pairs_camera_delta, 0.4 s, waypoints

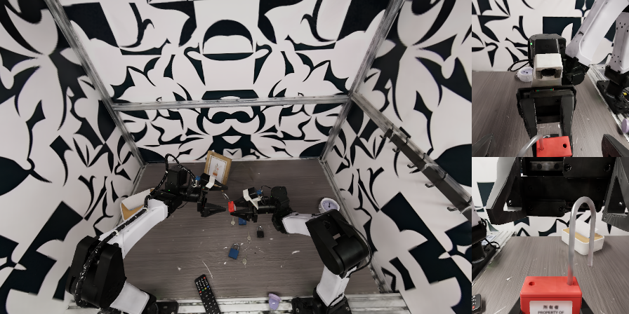R -10 204 733, -100 6 -3, -7 -69 72, 38. L -47 154 693, 99 13 7, -5 70 -72, 91. Camera 877, -2 -70 -72

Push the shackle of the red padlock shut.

R: grip=-38 | L: position x=+1 y=-7 z=-1 rotation rx=+1.2 ry=-0.5 rz=-0.5 grip=+1
